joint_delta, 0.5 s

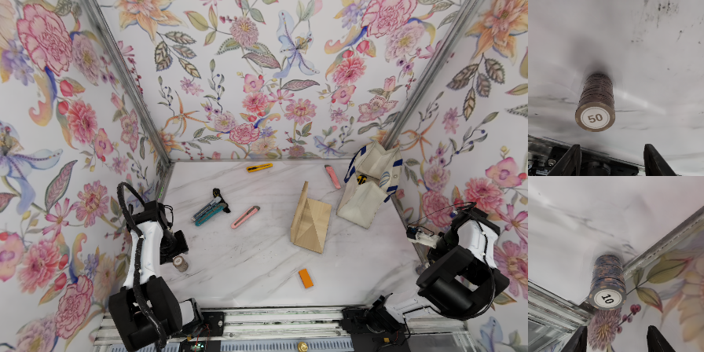R joints -51 91 70 -65 8 -97, 170 -541 110, -6 -15 -99, 73 -68 6, 49. L joints 20 78 61 -76 3 -8, 196 369 116, -1 -8 -100, 48 -88 6, 51. Camera -89 79 899, 63 -2 -77, -2 -100 1

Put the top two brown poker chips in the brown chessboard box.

R497501495488529441501 L508481483515465495501
